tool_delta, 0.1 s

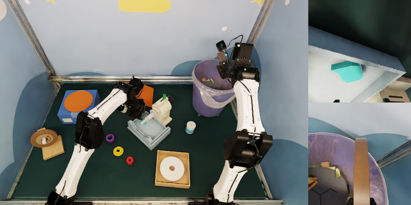R 342 512 669, 13 49 86, 85 -50 16, 12. L -56 815 592, 33 94 7, 23 -15 96, 42. Camera 882, 1 76 64, 100 -2 0

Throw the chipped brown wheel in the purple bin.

R499500497500500500488 L500500500500500500499
